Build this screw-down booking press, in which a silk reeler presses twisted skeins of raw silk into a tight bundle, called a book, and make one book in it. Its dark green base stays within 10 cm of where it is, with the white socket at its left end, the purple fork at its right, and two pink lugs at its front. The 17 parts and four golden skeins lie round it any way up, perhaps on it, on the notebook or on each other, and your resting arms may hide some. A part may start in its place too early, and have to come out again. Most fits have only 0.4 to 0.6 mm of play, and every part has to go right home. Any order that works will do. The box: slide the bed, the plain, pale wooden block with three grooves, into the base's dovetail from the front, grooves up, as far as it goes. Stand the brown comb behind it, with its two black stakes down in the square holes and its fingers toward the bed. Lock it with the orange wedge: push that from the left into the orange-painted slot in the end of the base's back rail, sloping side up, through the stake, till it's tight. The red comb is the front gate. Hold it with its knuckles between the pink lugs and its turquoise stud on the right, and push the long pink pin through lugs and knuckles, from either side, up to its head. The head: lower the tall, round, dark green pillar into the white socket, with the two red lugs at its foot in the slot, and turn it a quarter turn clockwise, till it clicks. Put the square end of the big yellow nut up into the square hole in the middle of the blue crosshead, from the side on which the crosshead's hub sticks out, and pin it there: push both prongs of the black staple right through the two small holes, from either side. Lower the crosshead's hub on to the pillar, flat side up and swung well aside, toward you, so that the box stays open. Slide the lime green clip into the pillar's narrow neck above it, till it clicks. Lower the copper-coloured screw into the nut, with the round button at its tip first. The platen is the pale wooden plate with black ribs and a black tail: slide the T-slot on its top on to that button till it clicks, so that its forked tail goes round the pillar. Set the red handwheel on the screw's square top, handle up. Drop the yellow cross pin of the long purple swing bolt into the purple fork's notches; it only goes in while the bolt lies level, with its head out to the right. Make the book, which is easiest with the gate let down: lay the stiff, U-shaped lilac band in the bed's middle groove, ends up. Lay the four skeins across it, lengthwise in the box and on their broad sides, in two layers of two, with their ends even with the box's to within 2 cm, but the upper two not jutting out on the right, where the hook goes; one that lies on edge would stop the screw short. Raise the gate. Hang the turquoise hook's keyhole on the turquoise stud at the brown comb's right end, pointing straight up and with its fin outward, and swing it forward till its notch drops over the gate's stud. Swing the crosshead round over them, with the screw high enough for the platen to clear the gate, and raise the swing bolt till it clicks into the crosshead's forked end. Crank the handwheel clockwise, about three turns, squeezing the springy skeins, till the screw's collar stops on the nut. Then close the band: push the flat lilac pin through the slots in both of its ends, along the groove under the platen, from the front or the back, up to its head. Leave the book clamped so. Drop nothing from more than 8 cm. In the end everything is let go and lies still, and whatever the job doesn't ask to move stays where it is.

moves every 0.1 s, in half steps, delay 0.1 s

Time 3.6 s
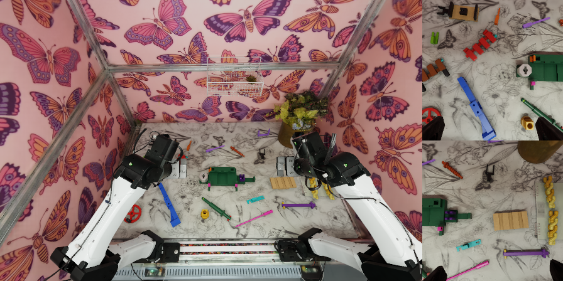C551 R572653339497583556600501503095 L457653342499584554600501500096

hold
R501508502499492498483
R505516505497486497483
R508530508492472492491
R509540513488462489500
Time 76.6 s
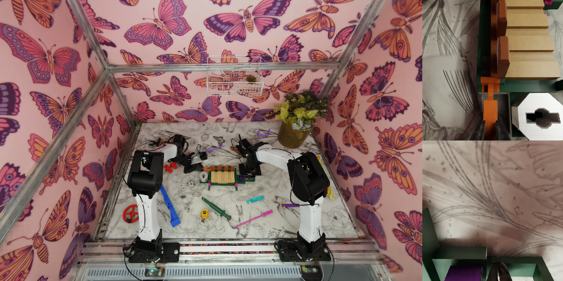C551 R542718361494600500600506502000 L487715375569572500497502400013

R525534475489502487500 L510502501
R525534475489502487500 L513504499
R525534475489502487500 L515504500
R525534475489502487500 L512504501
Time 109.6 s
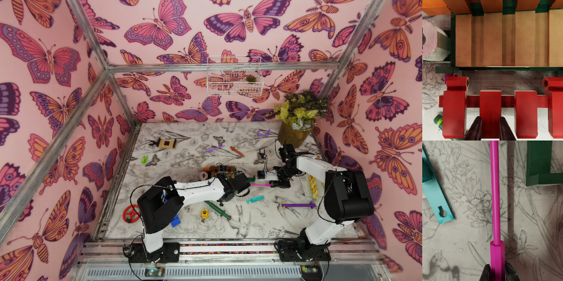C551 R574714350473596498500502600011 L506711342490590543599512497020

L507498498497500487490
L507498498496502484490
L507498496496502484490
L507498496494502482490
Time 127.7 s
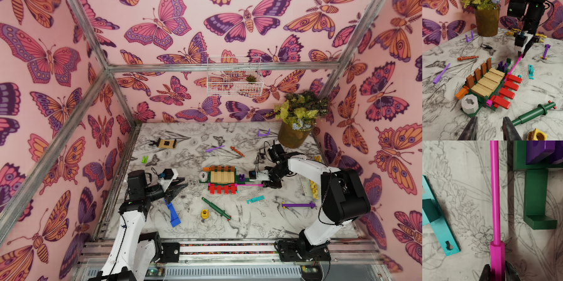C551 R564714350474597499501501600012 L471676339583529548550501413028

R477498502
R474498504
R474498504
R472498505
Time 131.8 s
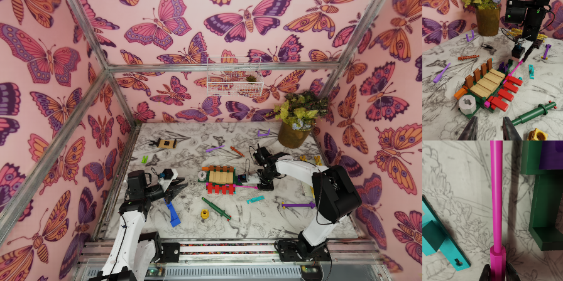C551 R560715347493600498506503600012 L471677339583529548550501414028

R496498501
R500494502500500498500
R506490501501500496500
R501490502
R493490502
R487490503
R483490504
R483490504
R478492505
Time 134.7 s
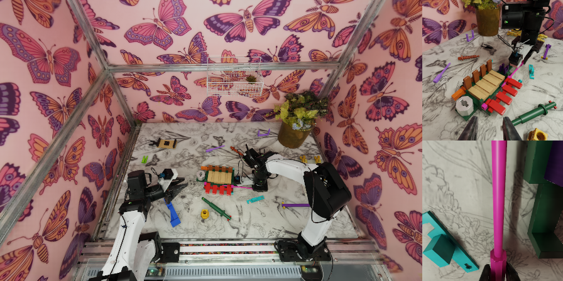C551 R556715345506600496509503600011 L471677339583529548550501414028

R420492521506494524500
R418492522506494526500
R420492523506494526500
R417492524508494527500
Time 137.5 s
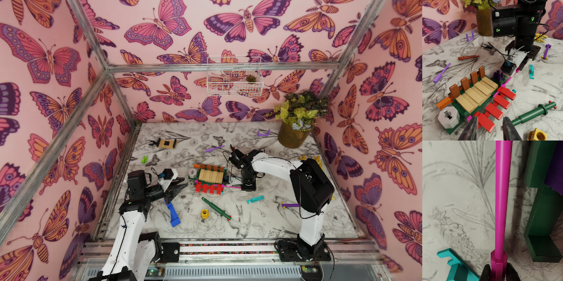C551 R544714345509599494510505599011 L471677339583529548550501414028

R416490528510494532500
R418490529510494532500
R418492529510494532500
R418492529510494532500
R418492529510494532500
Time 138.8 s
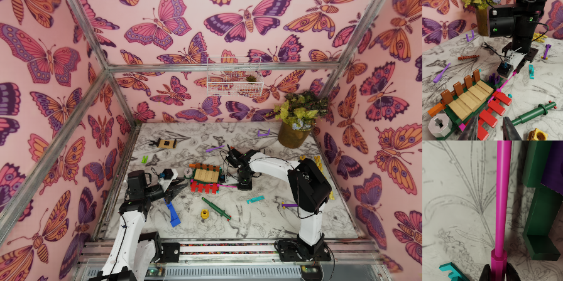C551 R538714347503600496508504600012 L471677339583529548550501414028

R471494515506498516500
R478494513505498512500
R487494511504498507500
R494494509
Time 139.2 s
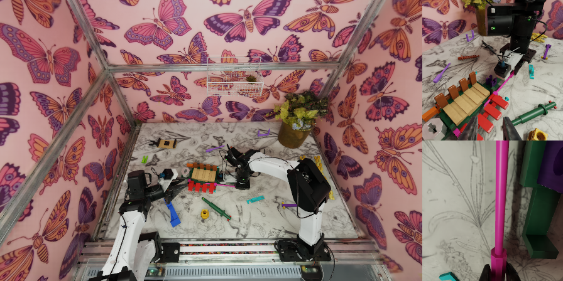C551 R534714348497600497507503600012 L471677339583529548550501414028

R497494505
R499494506
R499494506
R499496504
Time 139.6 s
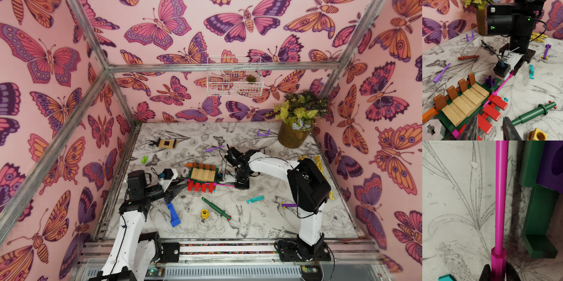C551 R534714349496600497507503600012 L471677339583529548550501414028

R501496504
R501496502
R504498501
R504498501
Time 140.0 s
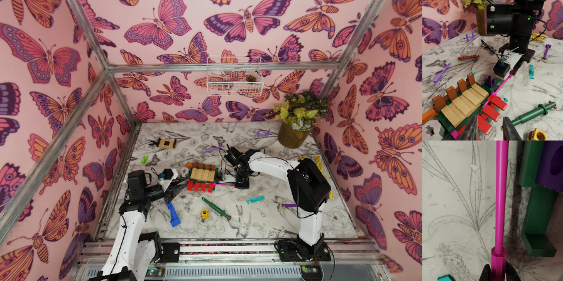C551 R533714349496600498506503600012 L471677339583529548550501414028

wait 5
R501498496500506500500
R500498492500512500500
R499498487500518502500
R498496483500522502500
R498498483500518502500
R500500484500514500500
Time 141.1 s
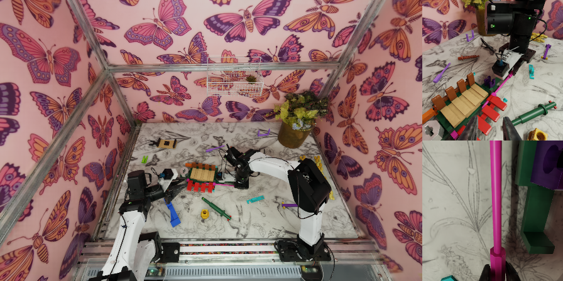C551 R532714349494600499510502599012 L471677339583529548550501414028

R512504485497512497500
R529508483494512492500
R531508483494512490500
R531508483494512490500
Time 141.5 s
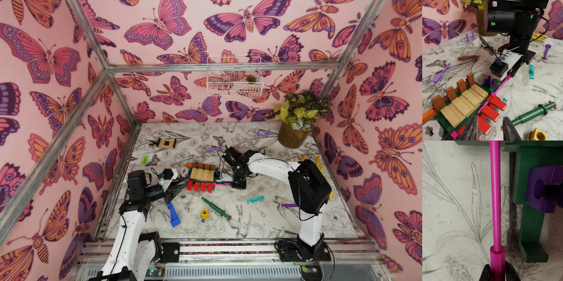C551 R529713349490599501511500599012 L471677339583529548550501414028

R533508484493510488500
R533508486493508488500
R530508487495504486500
R528508487495502486500
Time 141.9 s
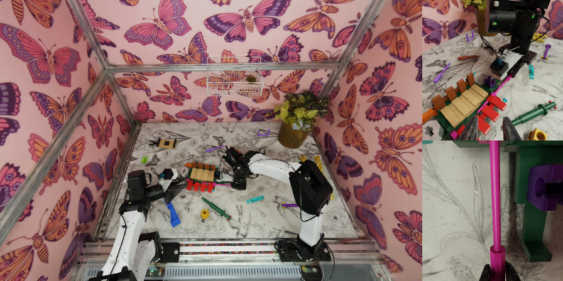C551 R529713348489599500514501599011 L471677339583529548550501414028

R526508488495500488500
R523508489497500489500
R521508489497498489500
R521508491497498489500
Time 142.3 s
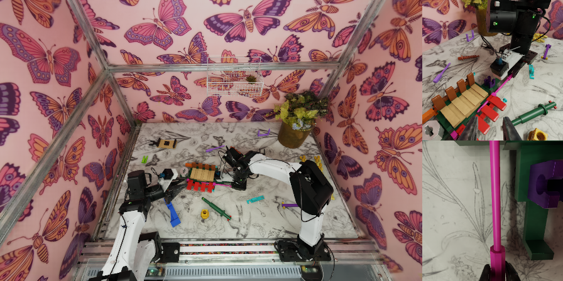C551 R529713347489599500515502599011 L471677339583529548550501414028

R519508490496498491500
R517508492496498491500
R515506491496498493500
R505506495
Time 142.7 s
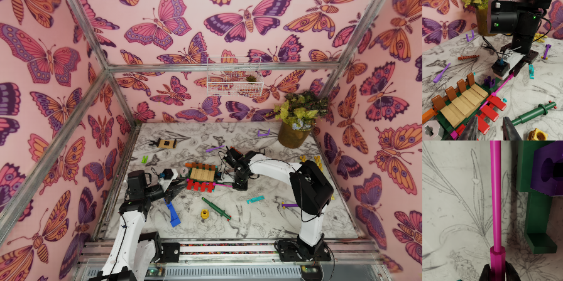C551 R532713347494600500516501599012 L471677339583529548550501414028

R492504498
R485502500498498508500
R483502502500498508500
R483502502500498508500
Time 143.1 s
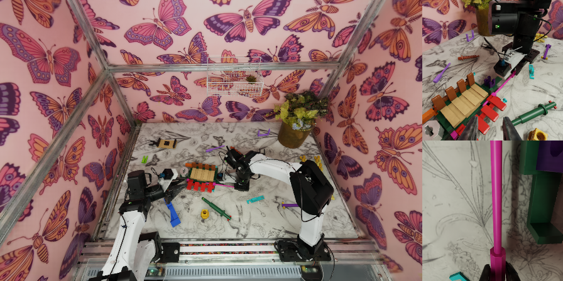C551 R534713346497600499516501599011 L471677339583529548550501414028

R483502502500498508500
R485502502500498508500
R487502503500498506500
R489500501
R491500502
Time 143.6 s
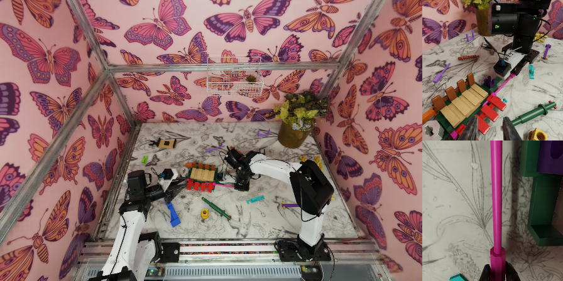C551 R533713346496600499516502599011 L471677339583529548550501414028

R493500502
R493500502
R493500502
R496500501
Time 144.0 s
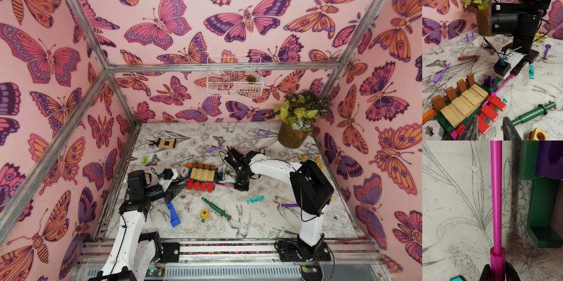C551 R533714346495600499516502599011 L471677339583529548550501414028

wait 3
R493500502
R487498503
R487498503
R484496504
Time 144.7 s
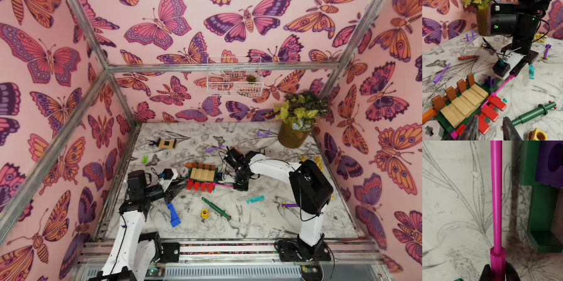C551 R531714347493600499515502599011 L471677339583529548550501414028

R485496502
R487496503
R487494503
R487494503
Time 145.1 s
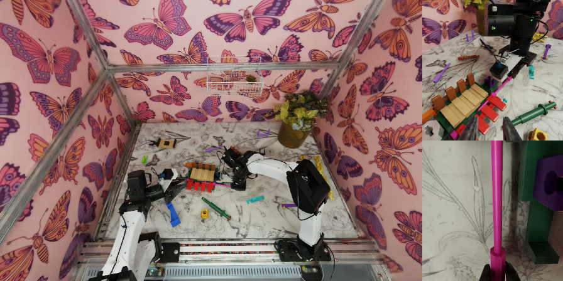C551 R529714347493600499515502599011 L471677339583529548550501414028

R489494503
R489494501499504496500
R489494501499504496500
R492494500499504496500
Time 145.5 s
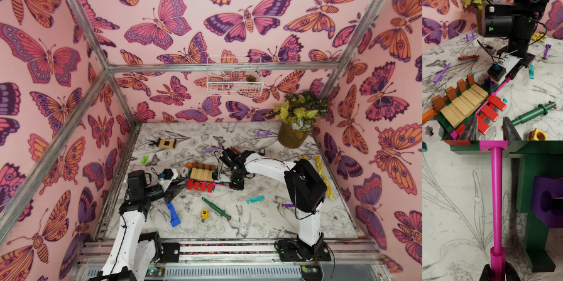C551 R526714348492600499514502599011 L471677339583529548550501414028

R492494500500504494500
R489494501500504494500
R492494500500504494500
R492494500501504494500
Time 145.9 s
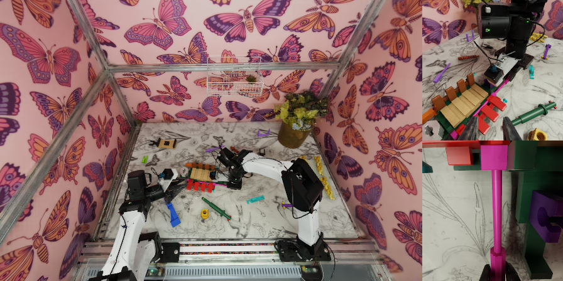C551 R524714349492600499514502599011 L471677339583529548550501414028

R494494500500506494500
R494494500500504494500
R491494502501504494500
R491496502501504494500
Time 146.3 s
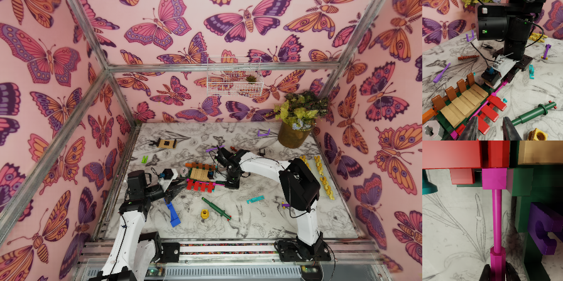C551 R522714349492600499514502599011 L471677339583529548550501414028

R494496500501504494500
R491494502501504494500
R492494500500504494500
R494494500500504494500
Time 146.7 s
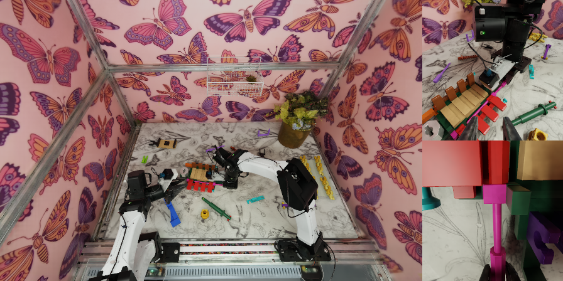C551 R520714349492600499514502599011 L471677339583529548550501414028

R491494502501504494500
R492494500501506494500
R494494500501506494500
R491494502501504494500
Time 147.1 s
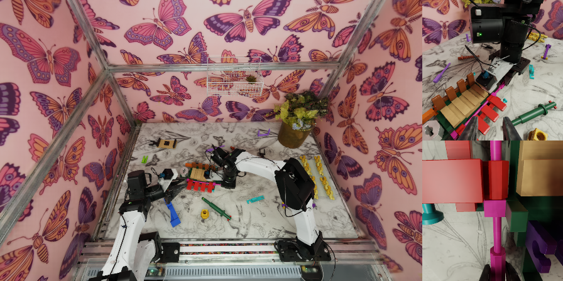C551 R518714349493600499514502599011 L471677339583529548550501414028

R489494501501504494500
R491494502501504494500
R491494502501504496500
R491494502501504494500
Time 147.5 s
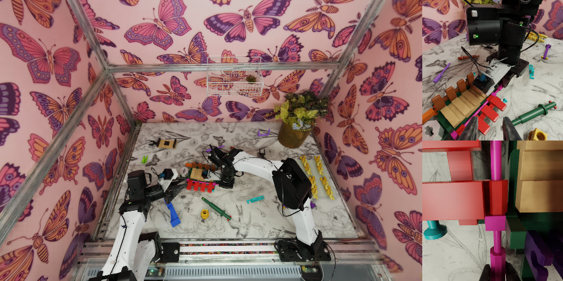C551 R515714350493600499514502599011 L471677339583529548550501414028

R493494502501504494500
R489494503501504496500
R489494501501506494500
R491494502501506494500
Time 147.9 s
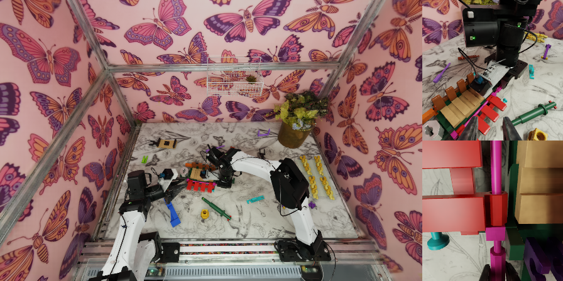C551 R513713350493600499514502599012 L471677339583529548550501414028

R491494502501506496500
R487494503
R487494503
R481494503
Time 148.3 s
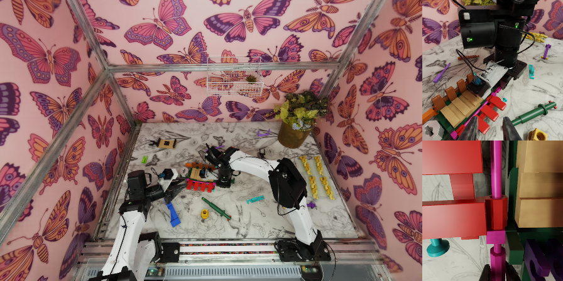C551 R513713350495600497515503599012 L471677339583529548550501414028

R476492504
R482492506
R489492503
R498492501
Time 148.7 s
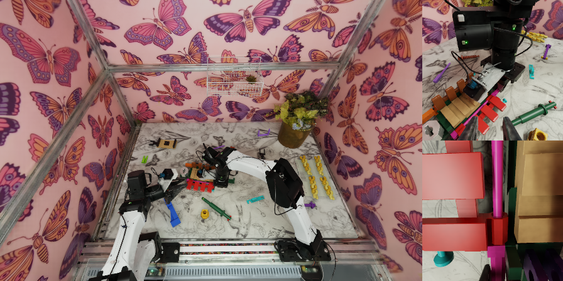C551 R510713351494600498516503599011 L471677339583529548550501414028

R498492501
R498492501
R497492503
R497492503
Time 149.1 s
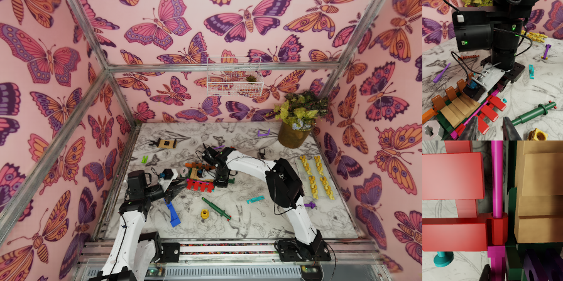C551 R510713351495600498516503599011 L471677339583529548550501414028

R498494501
R498494501
R497494503
R498494501
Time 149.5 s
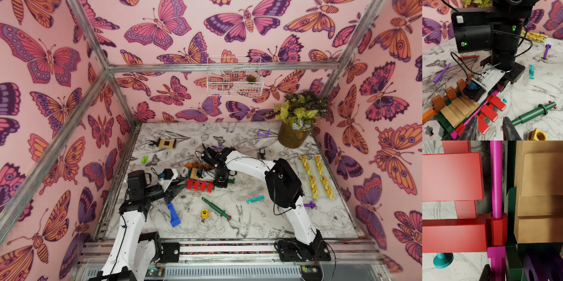C551 R510713350496600498516502599011 L471677339583529548550501414028

R498494501
R500500500500500500500
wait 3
R500500500500500500527
R500500500500500500527
R504502499500500500516
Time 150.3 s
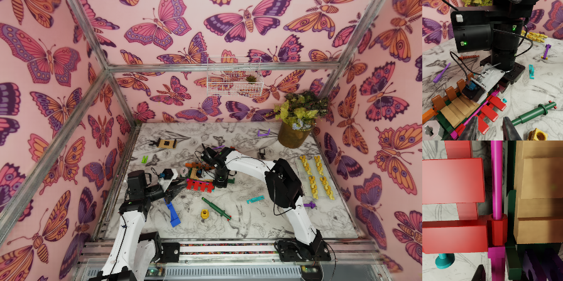C551 R509713350496600499516502599030 L471677339583529548550501414028

R510508501
R512508501
R512508501
R511486499
R509464498
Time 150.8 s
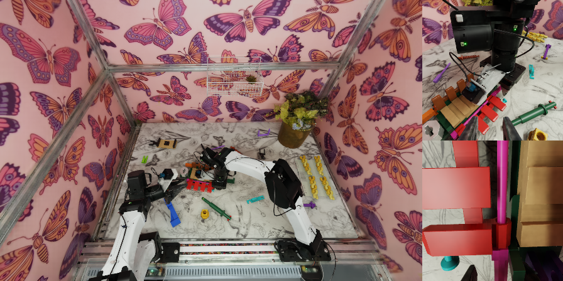C551 R508713350495600499515502599038 L471677339583529548550501414028

R507442506
R504422516500502500500
R508434539
R521460555497502495500
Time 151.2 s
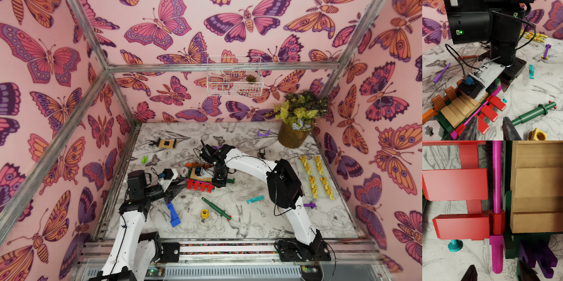C551 R508706352495600500516501599038 L471677339583529548550501414028

R528504551494502490500
R529542540491500487500
R523564514489496487500
R514558503492496490500
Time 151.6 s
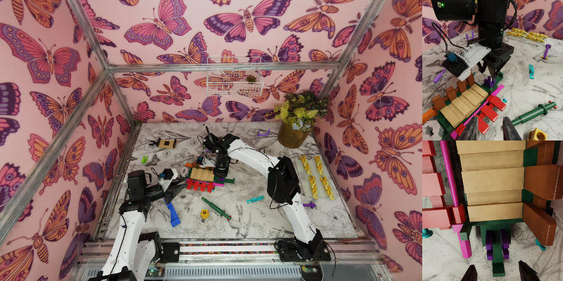C551 R511703361494600500520501598038 L471677339583529548550501414028

R504544499495494495500
R502542499497496495500
R502542500497496495500
R502542500
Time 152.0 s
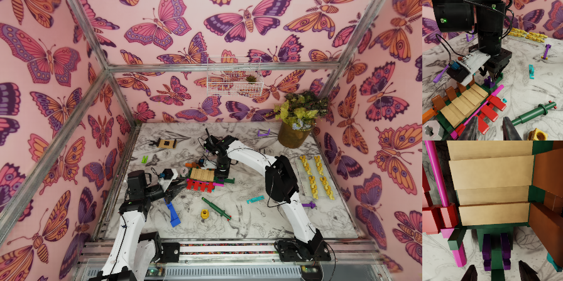C551 R512707361496600498519502598038 L471677339583529548550501414028

R502544499497496495500
R502546499497496495500
R502548499497496495500
R502542500
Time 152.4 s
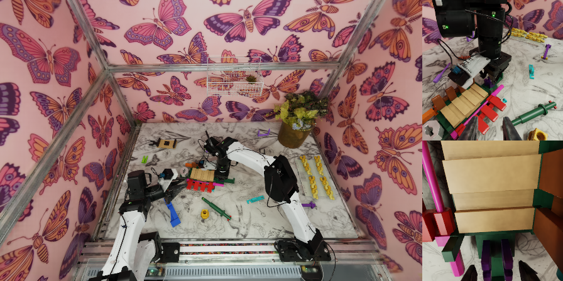C551 R512710361496600498519502598038 L471677339583529548550501414028

R502536499497498495500
R502530499497498495500
R505528497497498495500
R505528497497498495500
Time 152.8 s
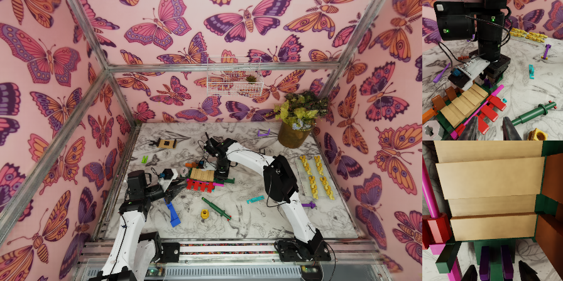C551 R511712361496600499519502598038 L471677339583529548550501414028

R505526495495498495500
R505522497497498495500
R502514499
R502504500
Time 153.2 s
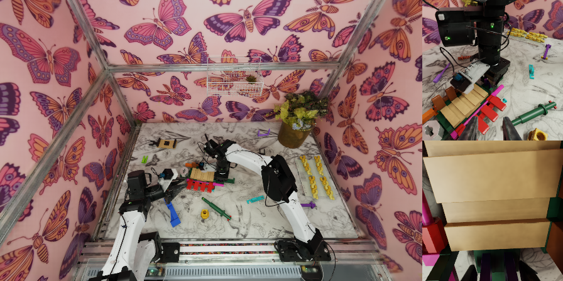C551 R512715361497600497519503598038 L471677339583529548550501414028

hold
hold
R502498500500500498461
R502498500500500498461
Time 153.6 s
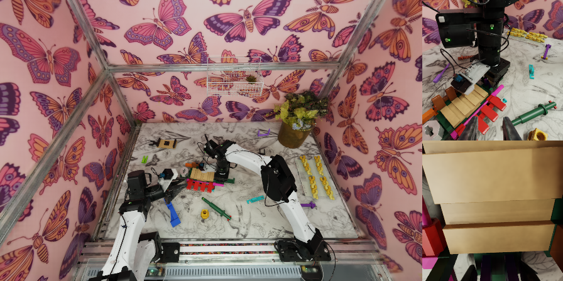C551 R512715361498600497518503598028 L471677339583529548550501414028

R500498500500500500473
R500498502500500500472
R500498502500500500472
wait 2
R512498503
R524498502500496500490
R535498501
R544500497500492498490
